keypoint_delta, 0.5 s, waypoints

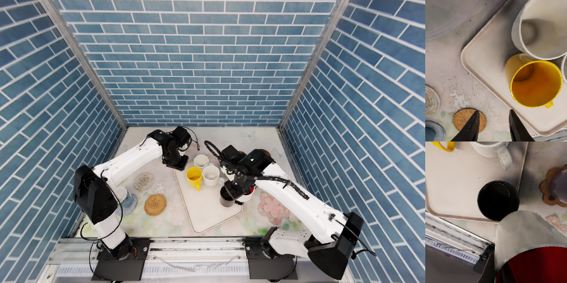R 99 596 232, -5 100 7, 85 1 52, 6. L -155 646 371, 6 99 12, 95 -1 -32, 34. Camera 801, 1 77 64, 100 -1 0

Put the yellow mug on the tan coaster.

R642572492508497533502496518 L528524510499502490492500496
